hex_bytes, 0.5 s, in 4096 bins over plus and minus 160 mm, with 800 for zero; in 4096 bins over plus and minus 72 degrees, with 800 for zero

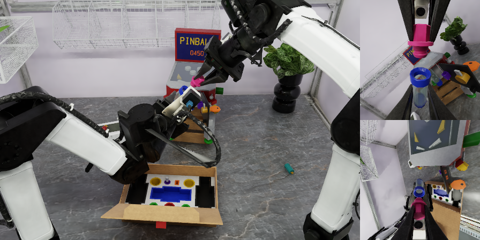R 50 352 663, -62 74 27, 73 66 -15, 19. L -10 423 681, 32 -14 94, 74 66 -16, 24. Camera 678, 0 58 81, 100 0 0

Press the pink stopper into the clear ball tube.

96890B76089A896612EC26748E17BD78678660CDB6
